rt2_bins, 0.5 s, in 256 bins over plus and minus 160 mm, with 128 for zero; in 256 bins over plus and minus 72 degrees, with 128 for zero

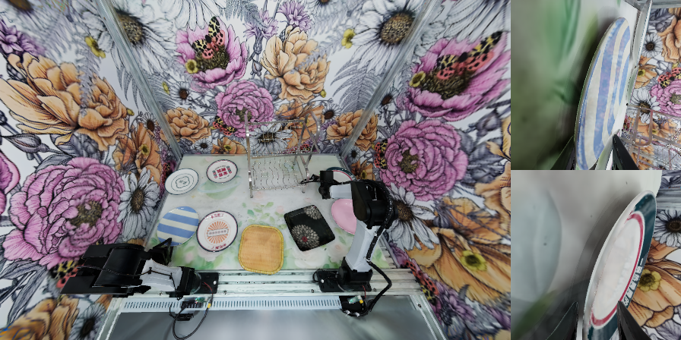R 461 -410 25, 53 -61 -59, 42 -42 81, 36. L 151 445 23, 90 -11 -43, 43 -2 90, 32. Camera -65 57 796, 65 -1 -76, -1 -100 0

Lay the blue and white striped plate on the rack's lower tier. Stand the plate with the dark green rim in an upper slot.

0 128 128 129 128 128 128 255 128 128 129 128 129 128 255
